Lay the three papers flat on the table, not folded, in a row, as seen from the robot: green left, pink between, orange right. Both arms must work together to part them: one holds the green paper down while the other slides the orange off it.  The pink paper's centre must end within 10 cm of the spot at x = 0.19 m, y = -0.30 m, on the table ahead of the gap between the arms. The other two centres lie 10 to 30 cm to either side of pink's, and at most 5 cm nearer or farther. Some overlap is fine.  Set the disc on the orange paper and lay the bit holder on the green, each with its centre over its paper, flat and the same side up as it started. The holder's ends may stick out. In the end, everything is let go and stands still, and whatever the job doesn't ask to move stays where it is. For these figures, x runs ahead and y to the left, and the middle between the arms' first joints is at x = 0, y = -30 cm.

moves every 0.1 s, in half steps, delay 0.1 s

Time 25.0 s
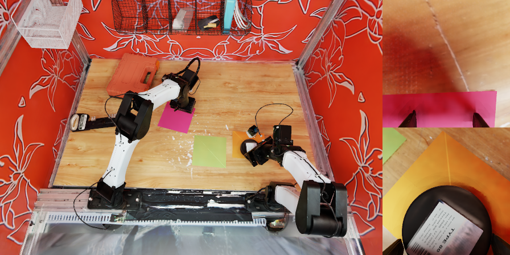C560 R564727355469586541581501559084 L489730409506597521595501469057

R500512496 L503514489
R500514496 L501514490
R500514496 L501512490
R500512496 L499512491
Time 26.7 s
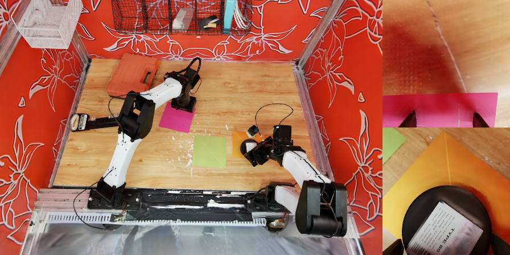C560 R564727355469586541581501559084 L490731409504598518596501472057

R500500496 L517466501510502494500
R499500494 L519420507520502487500
R500498496 L521374511529502482500
R505482492 L521334518536502478500
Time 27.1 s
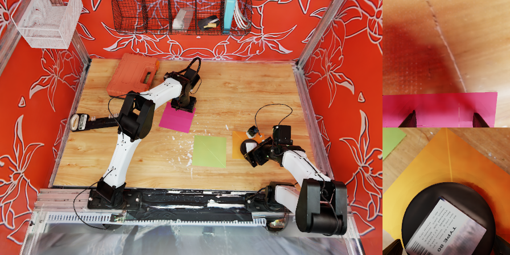C560 R564728355469586540581502559086 L490730408505598519596501472057

R509468485 L518302529545502474500
R511440484 L483328522539510480517
R507416489506496501500 L447368510531522485517
R479420497503492501500 L399426493518538496510
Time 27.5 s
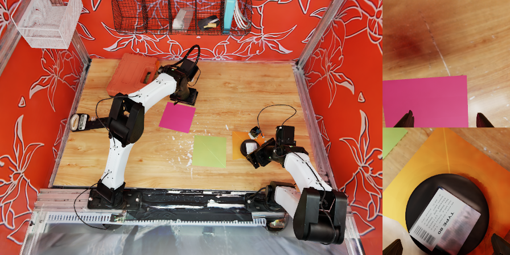C560 R565724353470587540582501558087 L492711408514594530595495469068

R450440496497490499500 L360458488514550503500
R401476493488486496500 L347468485515560505500
R373494501485490491500 L352464482517568504500
R359502515484496486471 L359460482520574502500
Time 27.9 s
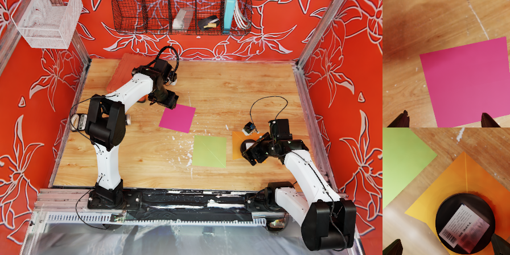C560 R555716351467588534574501567087 L468712403517596522589495454074

R357498535492506486471 L361462481520578502500
R369498547500510488483 L357470471517578504500
R375496550505508492500 L357474467514580508500
R413520542506510499500 L355478461513580509500
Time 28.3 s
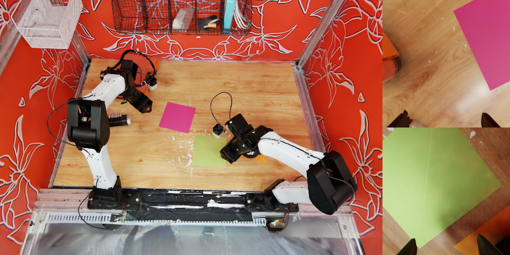C560 R532720351475595518567504574058 L442713400522596516572495431074

R444542535508510502500 L356480458513582509500
R474544526509510504500 L355486456510582508500
R484538520510508505500 L353490457508582509500
R486526516510504505500 L368494467506576510500
